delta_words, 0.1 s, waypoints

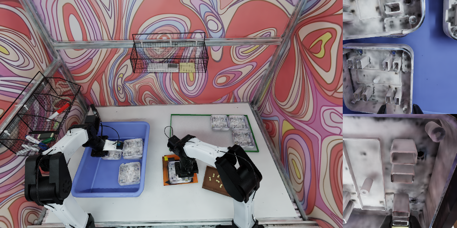R 49 836 331, 2 99 -16, 100 -1 9, 16. L -348 795 453, 12 98 16, -1 17 -99, 26. Camera 873, -2 75 66, 100 3 0

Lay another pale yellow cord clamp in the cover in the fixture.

R right 1 down 1 tipaway 0 open 13 L left 1 away 1 tipleft 1 open 1
